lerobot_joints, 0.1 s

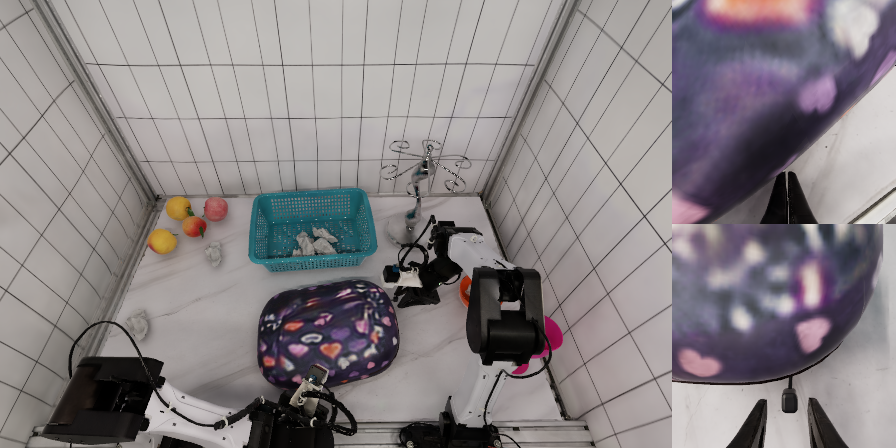R joints -2 106 73 -63 -34 -99, 308 -224 80, -8 56 -82, 99 10 -3, 29. L joints -95 94 38 -8 -45 -54, 93 -13 40, 67 -36 -65, -48 -88 -1, 0. Camera -125 -58 887, 64 0 -76, -1 -100 0
{"right_j1.pos": -2.0, "right_j2.pos": 105.6, "right_j3.pos": 72.5, "right_j4.pos": -63.1, "right_j5.pos": -33.5, "right_j6.pos": -99.1, "right_grip.pos": 31, "left_j1.pos": -94.7, "left_j2.pos": 94.0, "left_j3.pos": 37.8, "left_j4.pos": -7.7, "left_j5.pos": -44.8, "left_j6.pos": -54.3, "left_grip.pos": 0}

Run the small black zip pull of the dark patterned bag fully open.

{"right_j1.pos": -1.8, "right_j2.pos": 105.0, "right_j3.pos": 72.3, "right_j4.pos": -62.5, "right_j5.pos": -34.4, "right_j6.pos": -98.7, "right_grip.pos": 32, "left_j1.pos": -94.7, "left_j2.pos": 94.0, "left_j3.pos": 37.8, "left_j4.pos": -7.7, "left_j5.pos": -44.8, "left_j6.pos": -54.3, "left_grip.pos": 0}
